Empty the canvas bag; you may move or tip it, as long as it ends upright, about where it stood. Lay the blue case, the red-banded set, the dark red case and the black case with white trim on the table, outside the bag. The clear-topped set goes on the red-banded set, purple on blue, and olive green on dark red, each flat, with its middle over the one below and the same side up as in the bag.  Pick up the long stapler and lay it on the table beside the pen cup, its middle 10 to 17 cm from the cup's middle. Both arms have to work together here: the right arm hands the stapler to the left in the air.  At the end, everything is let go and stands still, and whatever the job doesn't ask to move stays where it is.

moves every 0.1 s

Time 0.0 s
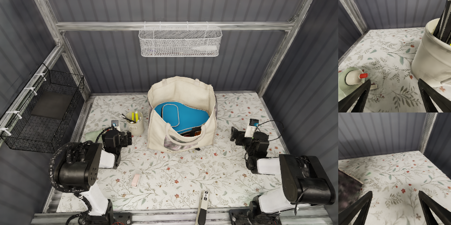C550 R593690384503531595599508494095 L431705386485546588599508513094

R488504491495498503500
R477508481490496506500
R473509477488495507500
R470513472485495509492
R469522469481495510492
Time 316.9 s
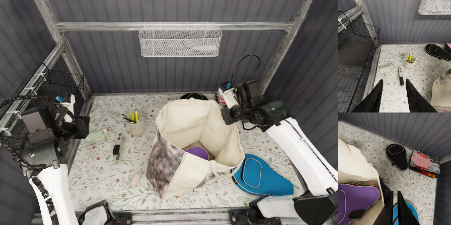C550 R557641372483573567592486538010 L422627350498552585600500502044

R498502508502497503491
R498502508501497503491
R498500507501497503491
R497500507502498503491
R495500506502498502491
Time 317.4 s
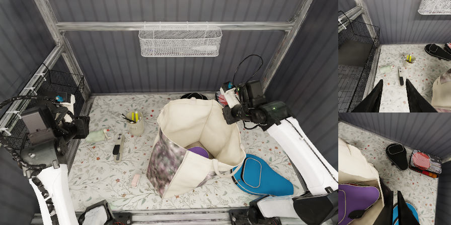C550 R558642373482573566592488538010 L422627350498552585600500502044

R495500506502498502491
R495500506502498502491
R495500506502498502491
R496500505502498502491
R497500504
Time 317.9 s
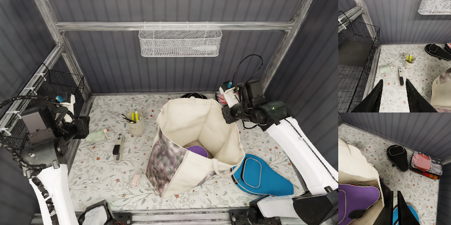C550 R557641374480572567591489539010 L422627350498552585600500502044

R499501502
hold
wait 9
R500498500501500497491
R500494500502500495491
R501492500504500493491
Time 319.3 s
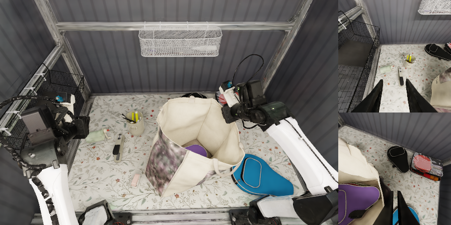C550 R556641374479571568591489540010 L422627350498552585600500502044

R502490501505501491491
R504490501507501490491
R506491502508502489491
R509493503508502489491
R509496502508502489491
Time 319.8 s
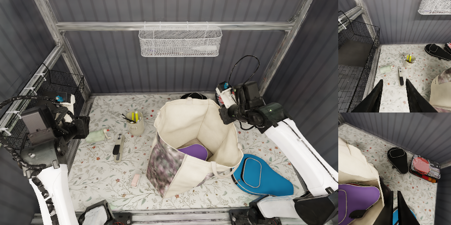C550 R554641374480569569590484541010 L422627350498552585600500502044

R510499502507503490491
R510501503506503490491
R511504504504503491491
R511505504503503491491
R510506503501503491491
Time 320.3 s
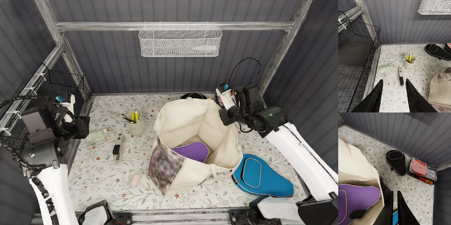C550 R554640374481565574589480540010 L422627350498552585600500502044

R510506503500503491491
R510506502500503491491
R510506502500503492491
R510506502500503492491
R510506502499503492491
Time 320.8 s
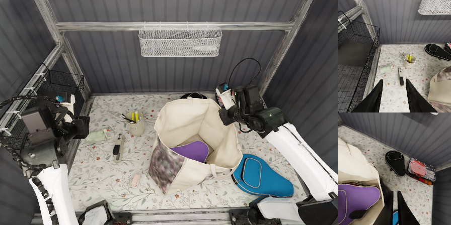C550 R555640374483564575589478540010 L422627350498552585600500502044

R509506501499503493491
R508506499498503494491
R507506498498502495491
R505506497497501497491
R503506496497501498491
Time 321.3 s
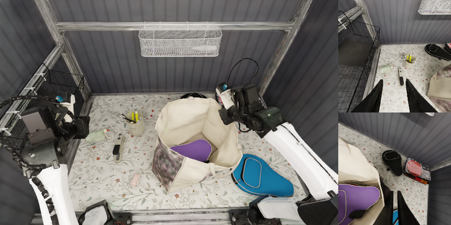C550 R556640375487563576589473537010 L422627350498552585600500502044

R502506496497500499491
R502506496497500499491
R502506496497500499491
R501506495497500499491
R501505496497500499491
R501505496
R501504497
R501504497
R501504497
R501504497
R501504497
R501504497
R501504497
R501504497
R501504497
R501503497
R500504497498500500536
R500504498498499500536
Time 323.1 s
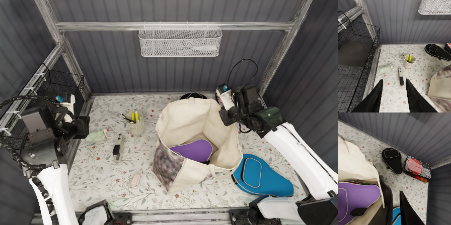C550 R557642373489567573589473538031 L422627350498552585600500502044

R499500501500499500526
R497492508505499502500
R496491510506499502500
R496490510506499502500
R496475511511498505500
R495459511517496507500
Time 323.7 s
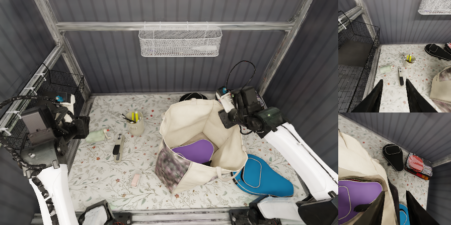C550 R558643372489569571588473539044 L422627350498552585600500502044

R495446511522494509500
R494435512526493511500
R492429513529492511500
R490426514530492511500
R486430514529490507509
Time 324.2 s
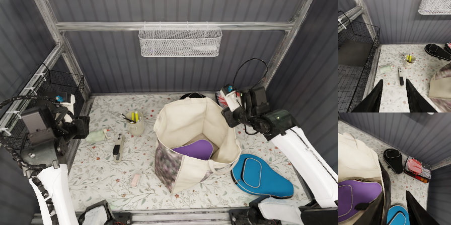C550 R559638371484564575588474541046 L422627350498552585600500502044

R484434513527489503509
R479437510525485498523
R476437508524483494519
R472441505522480490528
R470448504519478487518
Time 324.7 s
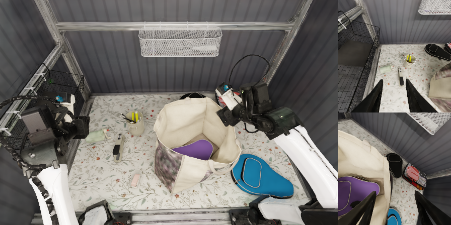C550 R554632370479562576576463552084 L422627350498552585600500502044

R472453503518478486515
R473454503518478485506
R474456501518478486500
R474456501518478486500
R475457501518478486500
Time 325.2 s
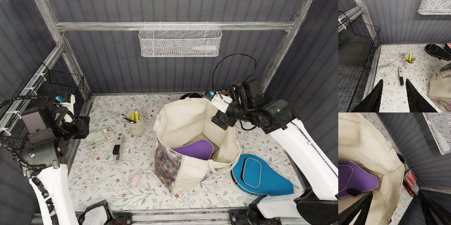C550 R547630366475567570552449568093 L422627350498552585600500502044

R475458502518478486500
R476459502518478486500
R477459502518478487500
R477460501518478487500
R477460501518478488500
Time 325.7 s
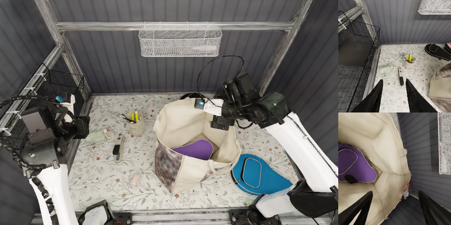C550 R541628362474573563518439577093 L422627350498552585600500502044

R477462500518478488500
R477464501517478489500
R477466501517478489500
R476468501516477489500
R476471501515477489500
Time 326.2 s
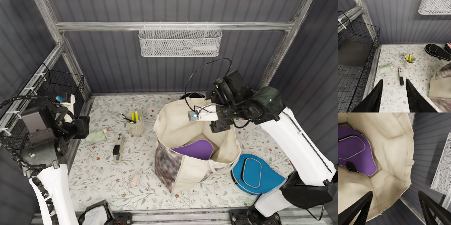C550 R535626357475578557479438575093 L422627350498552585600500502044

R477474502515478489500
R480482505513480490500
R482490508511483491500
R485501515508488493500
R486509519506491495500
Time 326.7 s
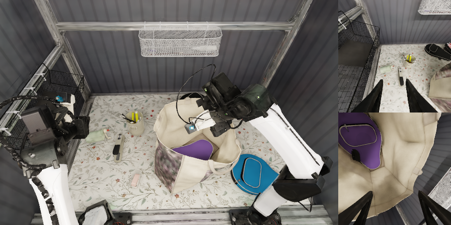C550 R533632355482585550452448571093 L422627350498552585600500502044

R486504519507494499500
R487509522506496499500
R488511525506497500500
R488509526507498501500
R488513529507498501500
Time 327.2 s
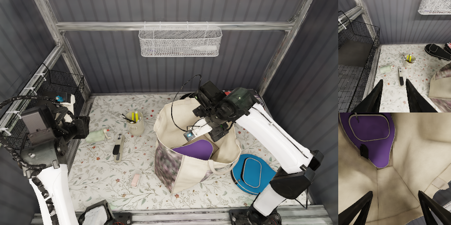C550 R535644355493591541445462574093 L422627350498552585600500502044

R487515530507498502500
R487511529508498503500
R487514529507498502500
R487517529507498502500
R487514528507498502500
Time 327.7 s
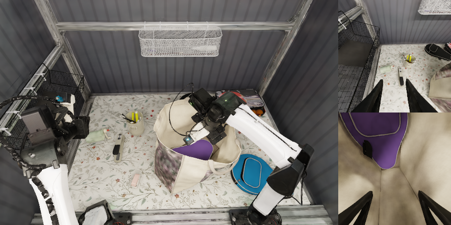C550 R538659358504595532442476578093 L422627350498552585600500502044

R489518529507497502500
R489521530507497502500
R489517528507497502500
R489520529507497502500
R489523529507497501500
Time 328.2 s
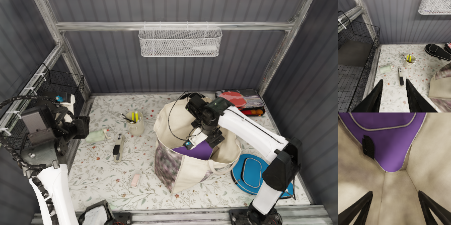C550 R541672359513596525441487580093 L422627350498552585600500502044

R489516527507497503500
R491520527507497502500
R492522527507497502500
R491516525508497503500
R490517526507497503500
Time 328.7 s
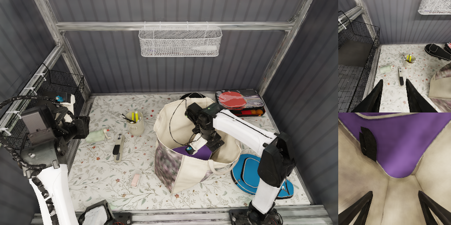C550 R545684359521596518441498581093 L422627350498552585600500502044

R489516526508497504500
R490517526508497503500
R489512525508497504500
R488509525509497504500
R489507525509497505500
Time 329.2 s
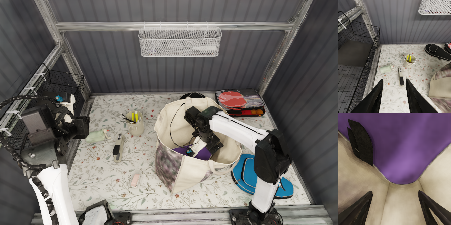C550 R546691360525596514441503581093 L422627350498552585600500502044

R490507524508497504500
R490507524508497504500
R490506524508497504500
R489504523509496505500
R489504523509496505500
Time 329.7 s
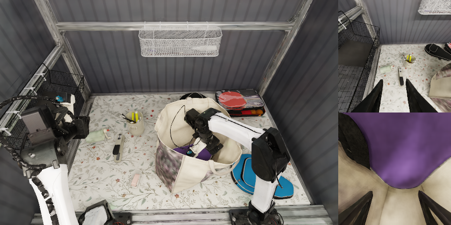C550 R547695360527596513441506581093 L422627350498552585600500502044

R489504523508497505500
R489504523508497504500
R488502523509497505500
R487499522509497505500
R486497522510497506500
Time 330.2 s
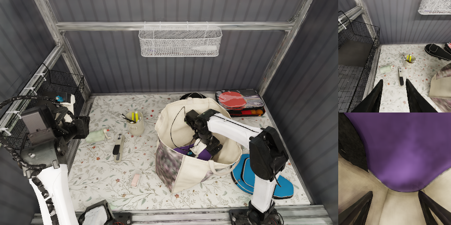C550 R548697360528595511441508581093 L422627350498552585600500502044

R486497522510497506500
R486497522510497506500
R486497522510497506500
R487497521509497506500
R488497518508497506500
R490497515507498505500
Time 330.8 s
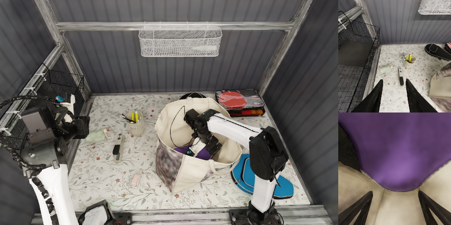C550 R546697363526595516439503579093 L422627350498552585600500502044

R492497512505499504500
R495497508504500503500
R497497504
R499497502
R500497500
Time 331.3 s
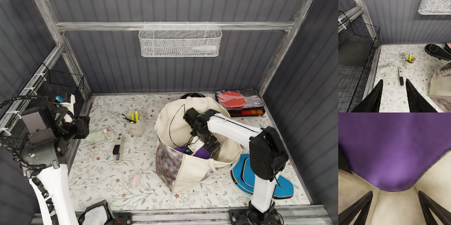C550 R545697366523595520438498579094 L422627350498552585600500502044

R501497500
R501497499
R501497499
R501497499
R500498499
R500498499
hold
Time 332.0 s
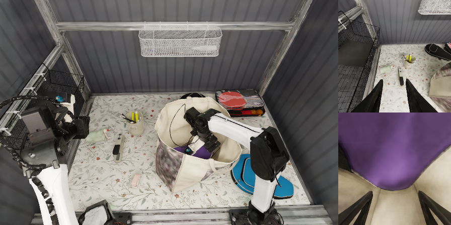C550 R545696366522595521439497579094 L422627350498552585600500502044

hold
R504503503500499499500
R509507507500498499500
R511509509500497499500
R510511509500497498500
R506513506500497498500
R503514504500497499500
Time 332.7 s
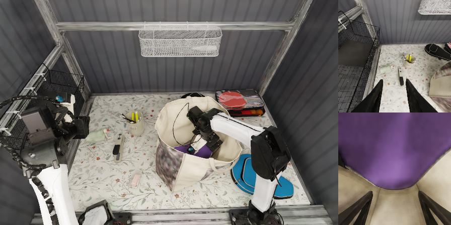C550 R548698369523595522438497578094 L422627350498552585600500502044

R503518503
R503520502
R502517502
R502517500
R504518498497499499500
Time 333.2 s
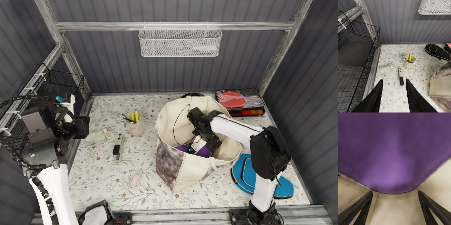C550 R548700370521595524437494577094 L422627350498552585600500502044

R503518496496499499500
R503517493495499499500
R502517490493498500500
R500517488492498501500
R500517487492498501500
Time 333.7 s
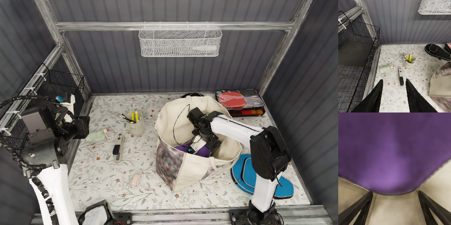C550 R547701371519595526436492576094 L422627350498552585600500502044

R500516487491498501500
R501516487492498500500
R502515488492499499500
R503515488492499499500
R504515488493499499500
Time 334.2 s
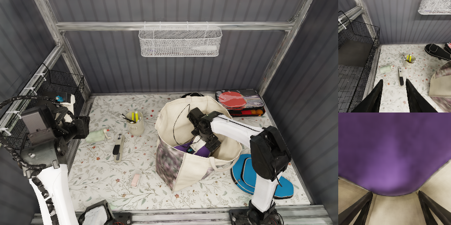C550 R546701370517595525435492576094 L422627350498552585600500502044

R504515488493499498500
R504514489493499498500
R506513489493500497500
R506513489493500497500
R507512490494500496500
